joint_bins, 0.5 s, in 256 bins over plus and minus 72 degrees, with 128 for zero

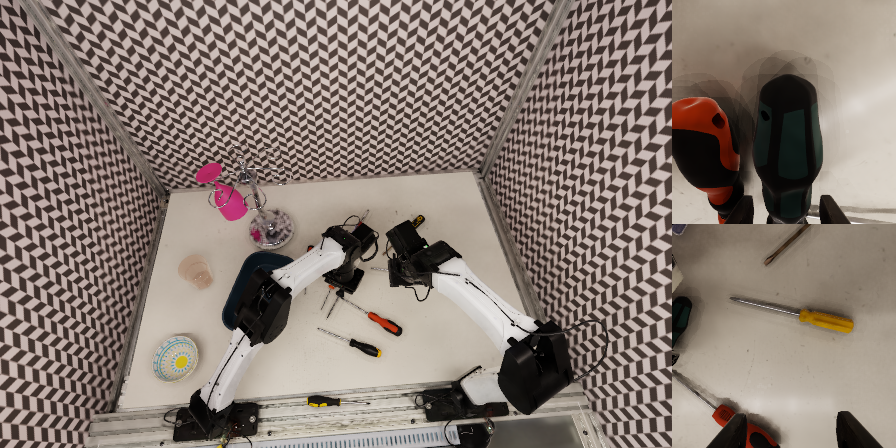R joints 26 82 66 -54 8 24, 295 -192 142, 35 0 -94, 0 -100 0, 50. L joints -46 139 119 -71 0 -15, 323 -29 25, -2 1 -100, -52 -85 0, 38. Camera -93 -8 993, 55 -1 -84, -7 -100 -3

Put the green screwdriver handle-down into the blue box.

128 128 128 128 128 128 141 128 128 128 128 128 128 111
